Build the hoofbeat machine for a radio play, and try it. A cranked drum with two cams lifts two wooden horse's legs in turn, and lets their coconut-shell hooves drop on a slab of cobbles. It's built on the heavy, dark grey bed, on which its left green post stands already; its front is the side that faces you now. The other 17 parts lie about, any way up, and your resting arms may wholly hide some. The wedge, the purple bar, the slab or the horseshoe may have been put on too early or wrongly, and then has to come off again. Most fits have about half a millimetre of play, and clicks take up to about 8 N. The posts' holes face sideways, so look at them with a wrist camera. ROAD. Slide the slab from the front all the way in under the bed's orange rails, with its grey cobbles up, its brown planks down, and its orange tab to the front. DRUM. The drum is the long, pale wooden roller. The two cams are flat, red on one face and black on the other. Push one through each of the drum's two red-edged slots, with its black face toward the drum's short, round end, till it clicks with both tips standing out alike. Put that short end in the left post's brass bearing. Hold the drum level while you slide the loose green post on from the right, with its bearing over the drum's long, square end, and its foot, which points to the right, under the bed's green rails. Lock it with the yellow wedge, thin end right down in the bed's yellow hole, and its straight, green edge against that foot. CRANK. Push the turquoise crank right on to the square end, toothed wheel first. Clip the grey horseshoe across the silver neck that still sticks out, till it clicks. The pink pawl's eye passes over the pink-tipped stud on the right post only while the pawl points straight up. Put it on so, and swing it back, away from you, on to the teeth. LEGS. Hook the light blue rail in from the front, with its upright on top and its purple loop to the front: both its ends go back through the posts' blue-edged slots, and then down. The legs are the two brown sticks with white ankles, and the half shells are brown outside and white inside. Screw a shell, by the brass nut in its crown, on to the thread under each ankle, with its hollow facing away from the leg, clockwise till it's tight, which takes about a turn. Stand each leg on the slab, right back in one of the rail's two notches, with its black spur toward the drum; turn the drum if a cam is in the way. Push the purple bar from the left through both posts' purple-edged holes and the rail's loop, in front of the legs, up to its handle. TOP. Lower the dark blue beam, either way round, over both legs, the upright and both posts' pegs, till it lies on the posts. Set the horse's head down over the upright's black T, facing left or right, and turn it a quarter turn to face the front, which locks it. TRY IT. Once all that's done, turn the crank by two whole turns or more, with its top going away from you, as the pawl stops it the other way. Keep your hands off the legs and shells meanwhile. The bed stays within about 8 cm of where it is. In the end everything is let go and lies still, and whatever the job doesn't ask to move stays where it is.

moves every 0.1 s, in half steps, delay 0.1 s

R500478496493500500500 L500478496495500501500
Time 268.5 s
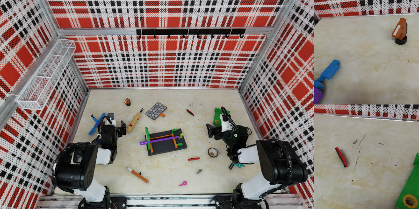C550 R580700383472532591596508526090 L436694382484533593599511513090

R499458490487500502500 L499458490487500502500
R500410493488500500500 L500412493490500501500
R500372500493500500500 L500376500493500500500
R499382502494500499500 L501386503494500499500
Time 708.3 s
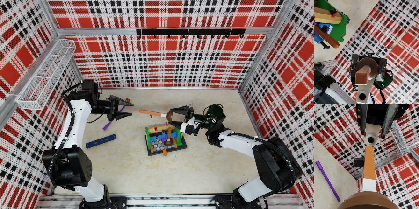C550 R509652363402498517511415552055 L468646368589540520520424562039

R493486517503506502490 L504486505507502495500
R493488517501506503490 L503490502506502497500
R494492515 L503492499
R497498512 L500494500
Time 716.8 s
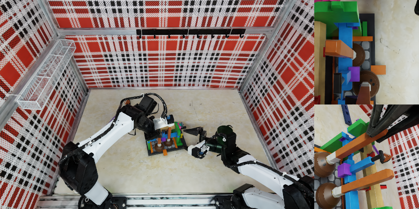C550 R526678348411528537502423564078 L502676349549587509520499402014

hold
hold
L500494500
L500494500
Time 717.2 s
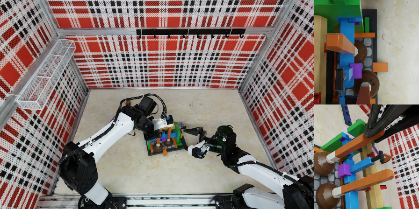C550 R526677348411528536502423564078 L502677350548587510520500402014

L501494498
L501494498
L500494500
L500496500
L501496498
L501496498
L501496498
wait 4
L501504503
L499506506
L497508510
L497508512
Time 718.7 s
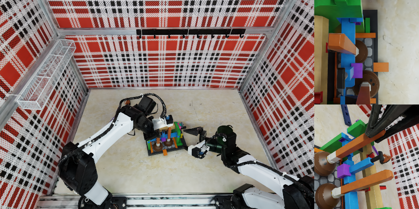C550 R526677348411527536502423564078 L502677350548587510520501402014

L499508509
L504508505
L505508503
L505508503
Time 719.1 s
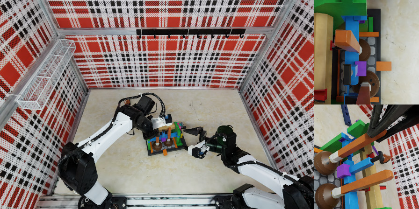C550 R526677348411527536502423564078 L501677351548587511521501402014

L505508503
L505508503
L505508503
L505508503
L503504502
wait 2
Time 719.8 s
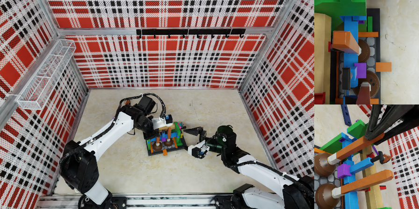C550 R526677348411527536502423564078 L501678351548587510520500402014

hold
hold
hold
hold
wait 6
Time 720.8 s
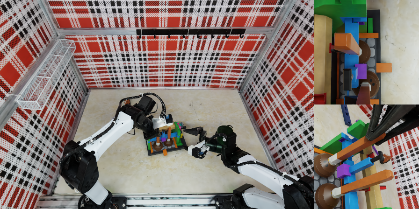C550 R526677348411527536502423564078 L502678351549587510520500402014

hold
L498502503
L498506508
L496508511
L496510514502500501490
L498506511
L500502507
